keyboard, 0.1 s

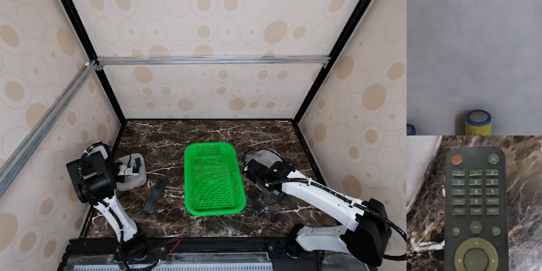R 305 728 341, 42 82 38, 65 1 -76, 73. L -406 865 432, 10 99 1, 16 -1 -99, 9. Camera 881, 1 76 65, 100 -1 0

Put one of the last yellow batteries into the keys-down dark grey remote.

L> r4 x9
